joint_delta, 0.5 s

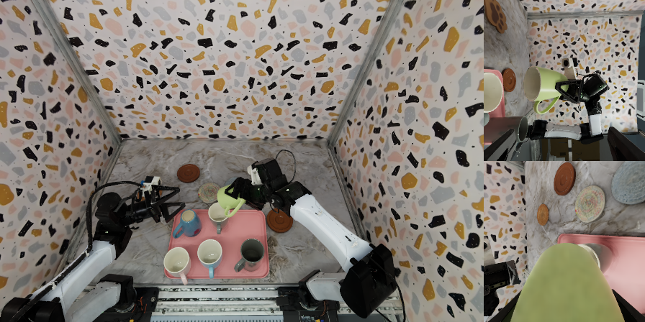R joints 31 76 64 -34 -25 49, 273 -57 220, 33 68 -65, 2 -69 -72, 81. L joints -6 55 22 34 62 -90, 238 129 256, 38 -93 2, -3 1 100, 91. Camera -137 -56 886, 65 -2 -76, -1 -100 2

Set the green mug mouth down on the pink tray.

R543564621275641300460 L500496501477500505501
